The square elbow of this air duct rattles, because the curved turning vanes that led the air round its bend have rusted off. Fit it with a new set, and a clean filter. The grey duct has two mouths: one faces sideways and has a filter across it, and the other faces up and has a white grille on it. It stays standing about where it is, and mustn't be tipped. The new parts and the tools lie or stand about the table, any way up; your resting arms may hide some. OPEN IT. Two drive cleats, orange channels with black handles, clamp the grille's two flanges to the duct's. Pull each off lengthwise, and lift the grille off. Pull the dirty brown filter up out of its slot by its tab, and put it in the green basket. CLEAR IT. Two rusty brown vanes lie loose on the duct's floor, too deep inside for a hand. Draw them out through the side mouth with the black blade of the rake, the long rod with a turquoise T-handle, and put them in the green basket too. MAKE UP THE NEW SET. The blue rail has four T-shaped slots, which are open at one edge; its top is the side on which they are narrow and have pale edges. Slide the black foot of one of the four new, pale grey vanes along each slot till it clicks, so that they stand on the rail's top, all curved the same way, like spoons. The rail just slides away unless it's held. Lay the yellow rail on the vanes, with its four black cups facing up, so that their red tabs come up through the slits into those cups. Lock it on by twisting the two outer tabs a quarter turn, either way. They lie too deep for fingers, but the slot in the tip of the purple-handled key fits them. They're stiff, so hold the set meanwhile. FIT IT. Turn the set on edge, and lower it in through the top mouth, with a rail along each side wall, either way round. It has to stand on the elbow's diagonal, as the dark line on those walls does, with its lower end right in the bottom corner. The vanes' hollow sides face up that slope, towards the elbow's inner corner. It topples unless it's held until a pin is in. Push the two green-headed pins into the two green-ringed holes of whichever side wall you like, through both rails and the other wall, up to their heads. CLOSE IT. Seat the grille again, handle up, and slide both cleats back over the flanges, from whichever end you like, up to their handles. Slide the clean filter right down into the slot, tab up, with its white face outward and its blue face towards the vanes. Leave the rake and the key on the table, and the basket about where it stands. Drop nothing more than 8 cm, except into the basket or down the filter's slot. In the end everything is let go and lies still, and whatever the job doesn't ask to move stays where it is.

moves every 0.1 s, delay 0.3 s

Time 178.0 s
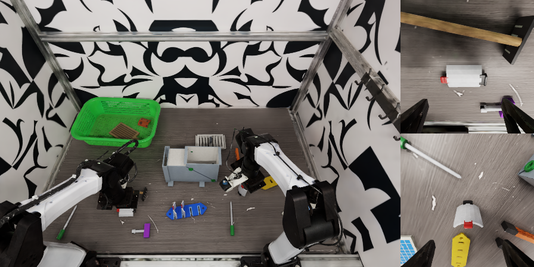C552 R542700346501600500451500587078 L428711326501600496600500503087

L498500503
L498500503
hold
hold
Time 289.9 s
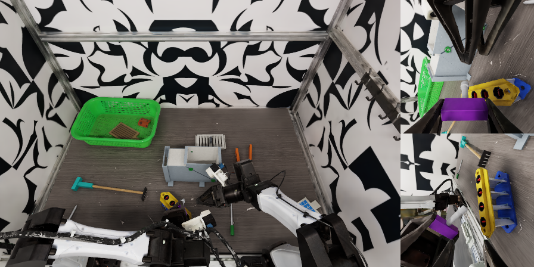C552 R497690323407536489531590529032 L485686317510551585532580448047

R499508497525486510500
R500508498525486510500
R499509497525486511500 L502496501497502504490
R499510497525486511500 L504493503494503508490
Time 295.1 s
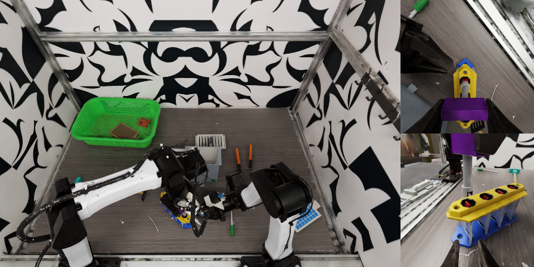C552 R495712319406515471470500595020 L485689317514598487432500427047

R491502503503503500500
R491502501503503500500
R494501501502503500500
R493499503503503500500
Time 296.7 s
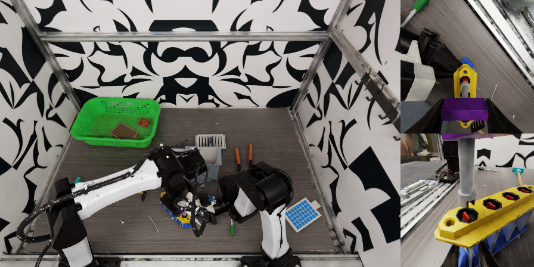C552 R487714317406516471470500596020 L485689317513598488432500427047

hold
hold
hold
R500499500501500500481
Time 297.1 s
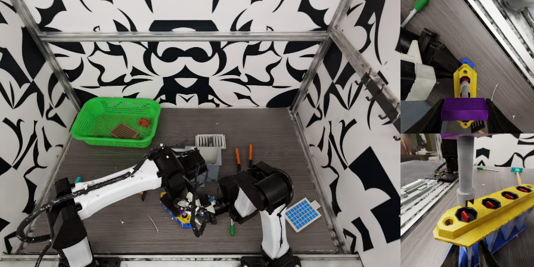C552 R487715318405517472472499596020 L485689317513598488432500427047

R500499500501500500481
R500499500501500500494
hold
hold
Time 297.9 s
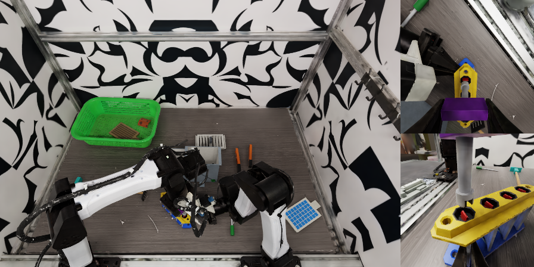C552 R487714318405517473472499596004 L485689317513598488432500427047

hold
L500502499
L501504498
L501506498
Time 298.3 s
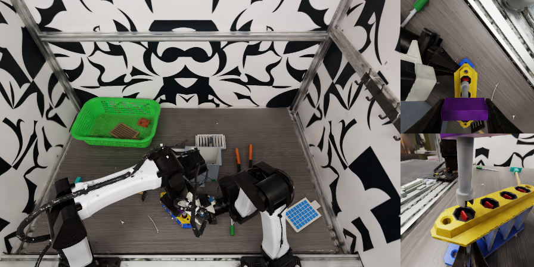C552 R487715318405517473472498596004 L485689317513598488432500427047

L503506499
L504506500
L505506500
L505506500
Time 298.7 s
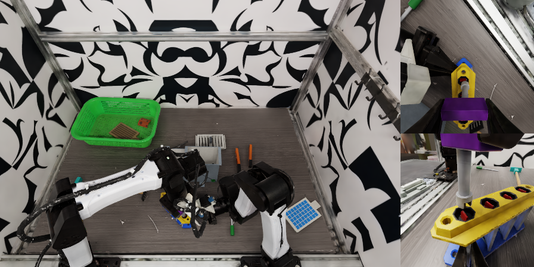C552 R487715318405517473472498596004 L484691316512598487432498427047

L505506500
L504508500
L504510499
L504510499
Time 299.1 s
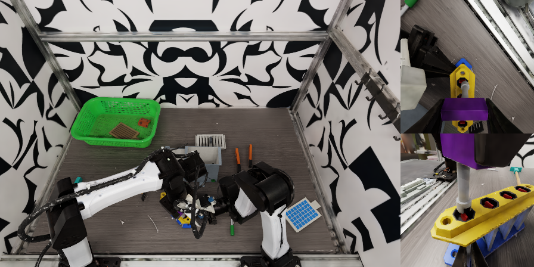C552 R487715318405517473472498596004 L484693316512598487432498427047

L504510500
L504510500
L504510500
L504510500
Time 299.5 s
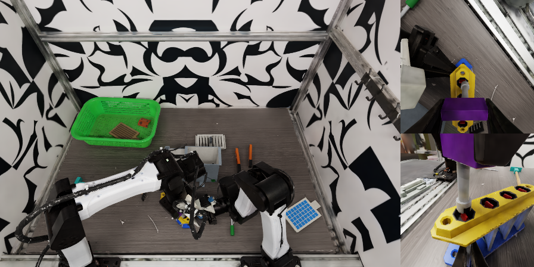C552 R487715318405517473472498596004 L484693316513598487432499427047

L504510500
L504510500
L504510500
L504507501
L503504502500499500490
L504501503
L504498503
L505498504
L505499504
L505499504
L505499504
L505499504
L505499504
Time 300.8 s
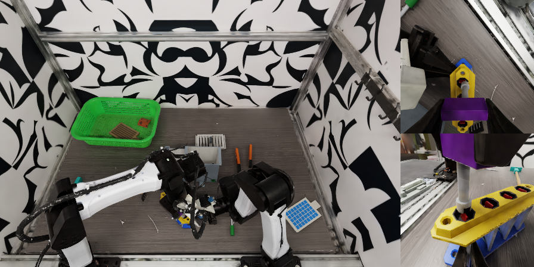C552 R487715318405517473472498596004 L484693316512598487432499427047

L505499504
L504499503
L504499503
L503499502
L502499501
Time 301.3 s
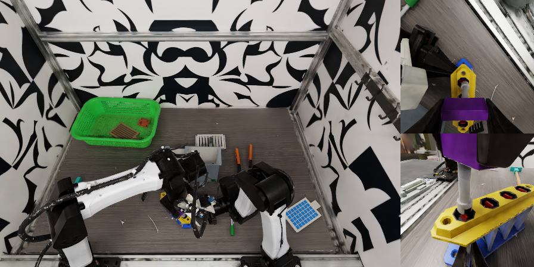C552 R487715318405517473472498596004 L484693317512598487432498427047

L502499501
hold
L499498500
L499498500
L500498500
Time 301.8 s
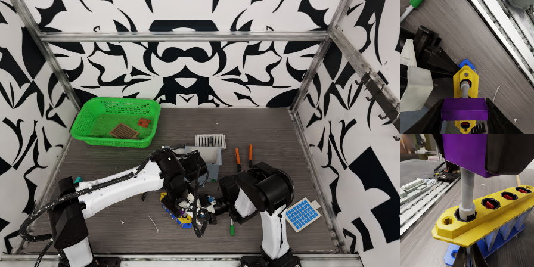C552 R487714318405517473472498596004 L485693317513598487432500427047

L500498500
L499498500
L499498500
L499498500
L500498500
L500498500
L500498500
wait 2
L500500500
L500502500500500501490
L500504500
L500506500499500502490
L500508500
L500509500499500503490
L500509500498500503490
L500509500499500503490
L500508500
L500508500
L500508500
L500507500
L500505499
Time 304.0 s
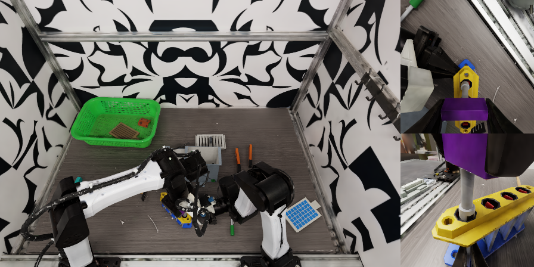C552 R487714318405517473472498596004 L485693317512598487432499427047

L500502499
L500502499
L500502499
L500502499
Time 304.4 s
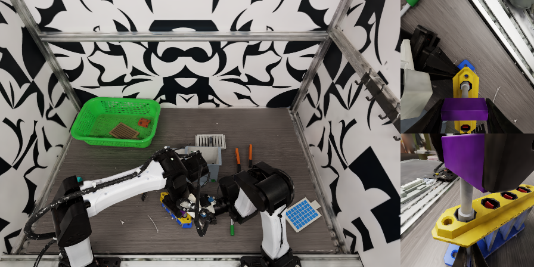C552 R487715318405517473472498596004 L486694318511598486432497426047

L500502499
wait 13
L499501500499495500490
L499501500499490500490
L499501499499484500490
L499502497499479500490
L499501497500475500490
L499502498499472500490
L499502499499471501490
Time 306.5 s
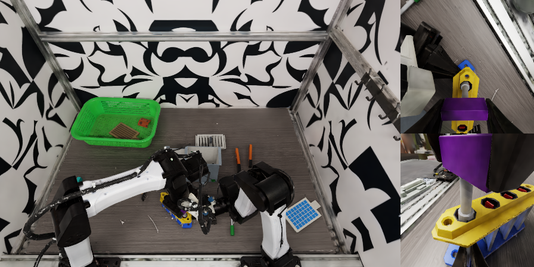C552 R487715318405517473472499596004 L486694318513598487441497419047

L499501499499471500490
L499502499499471500490
L499502499499471500490
L499502499499470500490
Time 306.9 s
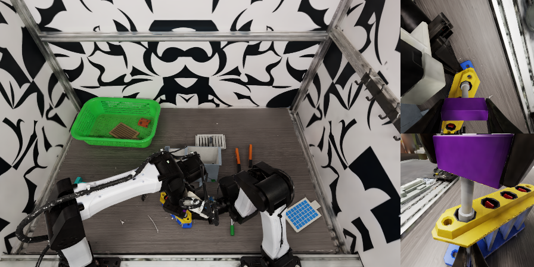C552 R487715318405517473472499596004 L485694318515598490461497408047

L499502499499470501490
L499502499500470501490
L499502499500470500490
L499502498500470500490
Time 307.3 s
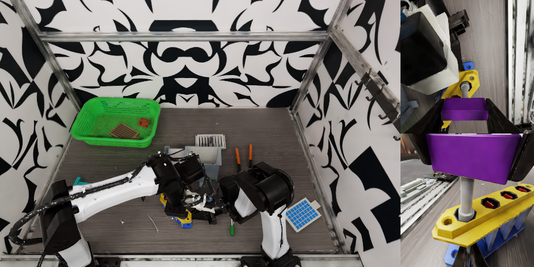C552 R487715318405517473472499596004 L485694318517598495491497400047

L499502498499470499490
L499502498499470499490
L499502498499471499490
L499502498499471500490
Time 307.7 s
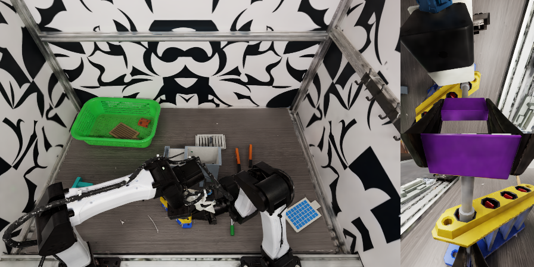C552 R487715318405517473472499596004 L485694318517599500515497401047

L499502498499471500490
L499502498499470499490
L499502498499470499490
L499502498499470499490
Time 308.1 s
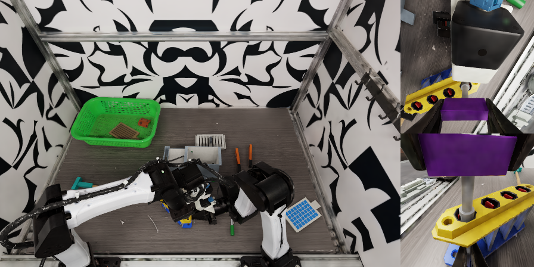C552 R487715318405517473472498596004 L485694318516599505545498411047

L499502498499470499490
L499502498499471499490
L499502498499471499490
L500502498499478499490
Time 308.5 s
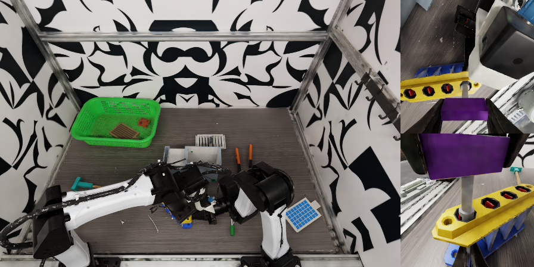C552 R487715318405517473472498596004 L485694318513599510568498426047

L500502498499486499490
L499492500499494499490
L498482501499499500490
L495482504499492500490
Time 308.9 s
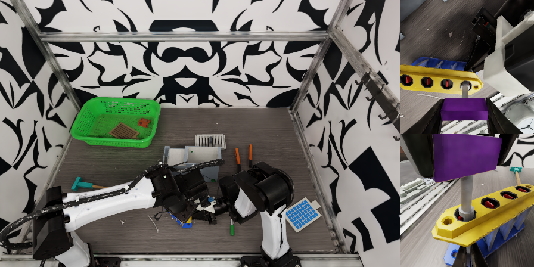C552 R487715318405517473472498596004 L485694318512599513581498442047

L493483506500485499490
R501502500 L490486509500478498490
R501503500498501498497 L487486512501474498490
R501503500498501498497 L484486515501471499490
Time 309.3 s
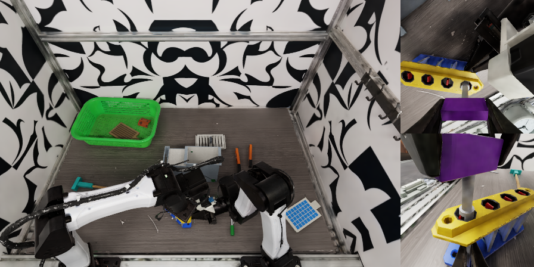C552 R487714318405516472471496596004 L485693318510599512585498448047

R501503500498501498497 L481486517502468500490
R501503500 L478486520502464500490
R501503501 L475487523503461501490
R501503501 L472487526503457502490
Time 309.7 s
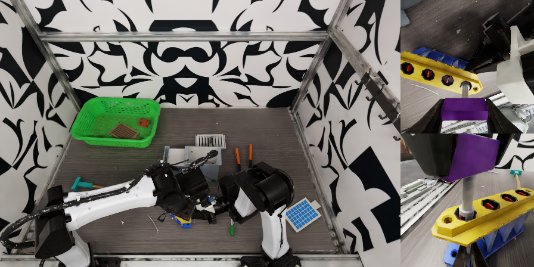C552 R487714318405516472471497596004 L484693318510599512592496460047

R501503502 L468487529504454502490
R501504501 L466487531504452503490
R501504500 L463488533505451505490
R502504500 L461488535506448506490
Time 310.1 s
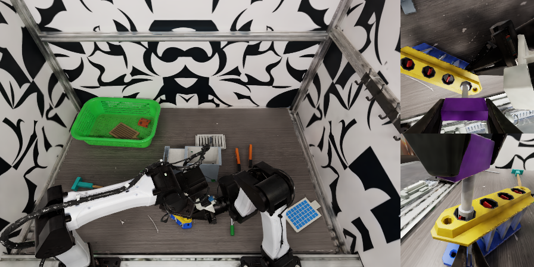C552 R487713318406516471470499596005 L484693318510599510598493480047

R502505499 L458489537506446507490
R503505498 L455489539507443507490
R503506497 L453489541507442508490
R503506497 L451490541507441509490
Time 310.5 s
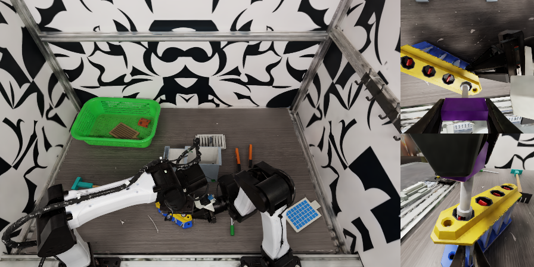C552 R486713318406516471471500596007 L483693319508599509600492496047

R504506495 L449490542508442510490
R504506494 L449490541509447510490
R505506494 L448491541509448512490
R505507493 L447491541509451513490
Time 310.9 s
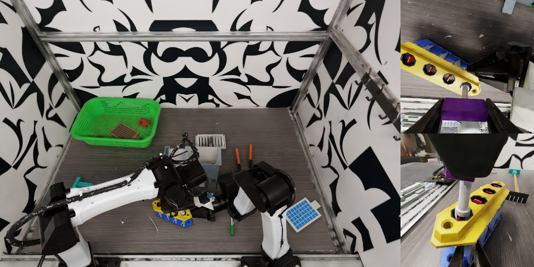C552 R486713320405516472472500596010 L483692320507600507598492520048

R505507492 L447491539509454514490
R505507492 L447490539509457515490
R504507494 L454489532508466514464
R500502501 L479487510504483507494
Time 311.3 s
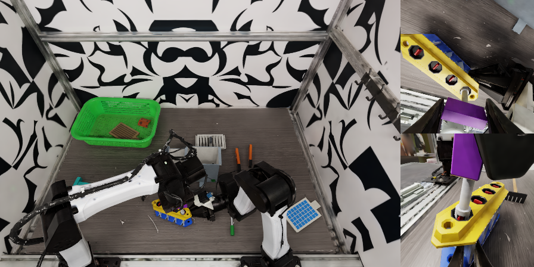C552 R486712320405516472472499596003 L479693325503600507586494551037

R499502502 L500500500500500500500
R499502502 L500500500500500500500
R499502502
R499501502 L498497498
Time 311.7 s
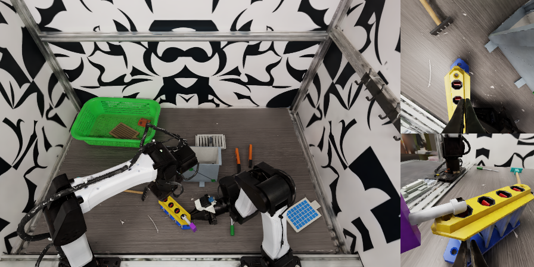C552 R487714317405517472472498596003 L469693334489599512569499572000

R500501501 L497494497
R500501501 L497494497
L497494497
L497494497
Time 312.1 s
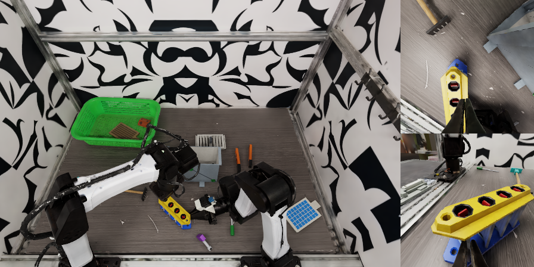C552 R487714318405517472472498596003 L469695335489599512569499572000

L497494497
L498494498
L499494499
L500494500
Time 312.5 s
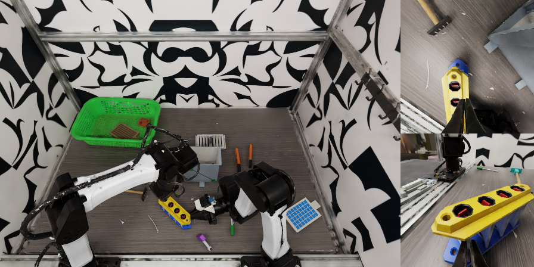C552 R487714318405517472472498596003 L469695335488599512569500572000

L501495500
L502497501
L502498501
L502499501
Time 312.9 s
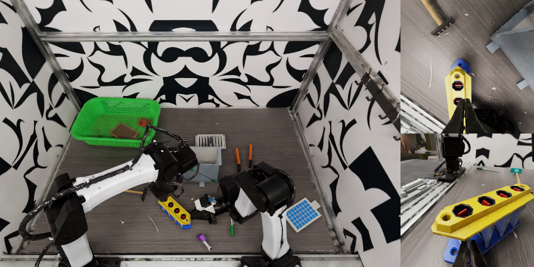C552 R487714318405517472472498596003 L468694334488599511569500572000

L502499501
R500500501499500500526 L502499501
R500501500499500500526
R500501500499500500518
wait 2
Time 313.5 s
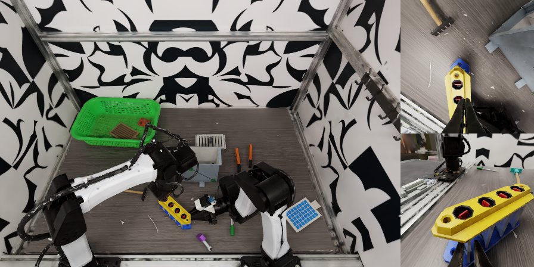C552 R487714318405517473472497596019 L468693334488599512569499572000

hold
R504499500
R508499502
R510498502
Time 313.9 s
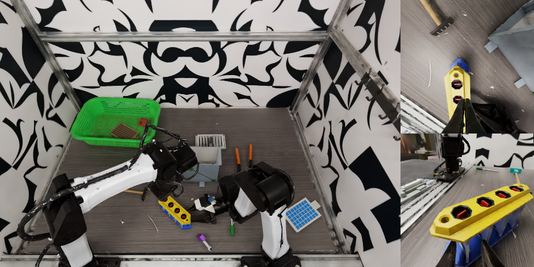C552 R487714318405517473472498596027 L469693334489599512569499572000

R511495503
R510492502
R510492501
R511493500
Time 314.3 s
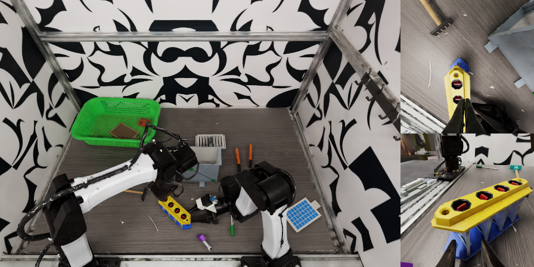C552 R489715319405517473473501596027 L469693334489599512569499572000

R511494500
R511493499
R511493499
R510490499
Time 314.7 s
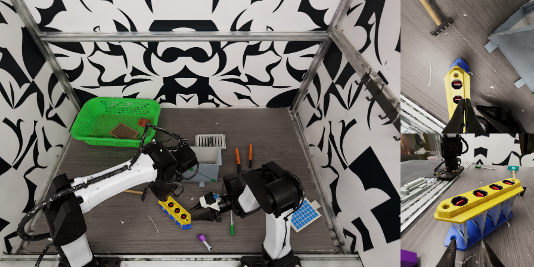C552 R492714320405518473473500596027 L469693334489599512569499572000

R509487500500499501500
R502470502498499499500
R496455503496498497500
R490447497493498491500
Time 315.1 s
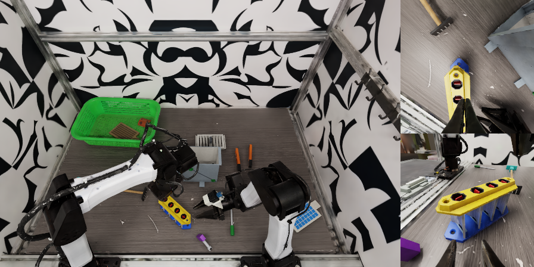C552 R495713322405518473473499596027 L469693334489599512569499572000

R488451488489498484500
R489469473483499477500
R493483467480501472500
R498496466480504469500
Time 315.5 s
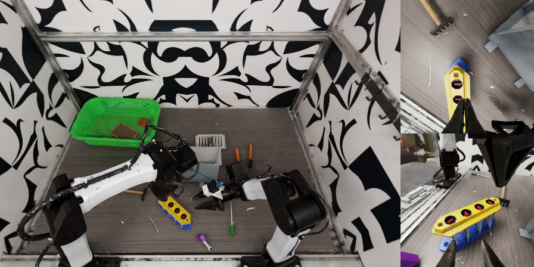C552 R492696325406521472471497596027 L469693334489599512569499572000

R501501466483506468500
R504504468486507469500
R506506470489508469500
R508509473491510470500
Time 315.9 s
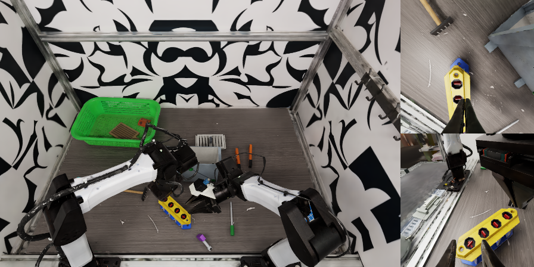C552 R488691315413537467472518594027 L469693334489599512569499572000

R510510475493511470500
R513512477495513471500
R515513479497515471500
R517513482499516472500
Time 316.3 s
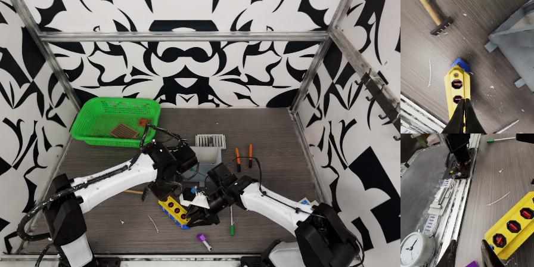C552 R488693305425556466483534592027 L469693334489599512569499572000

R520515484501518473500
R523517488503520474500
R525518490505521475500
R527520493507523476500
